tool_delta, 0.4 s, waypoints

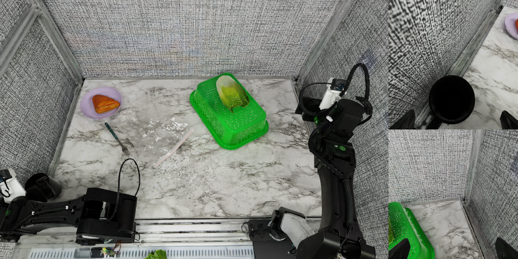R 416 566 470, 19 25 95, 98 -2 -19, 91. L -524 736 220, -41 57 71, 86 -3 52, 91. Camera 894, 2 85 52, 100 -2 0

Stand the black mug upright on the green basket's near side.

R509535488481495506501 L485498515499506504501
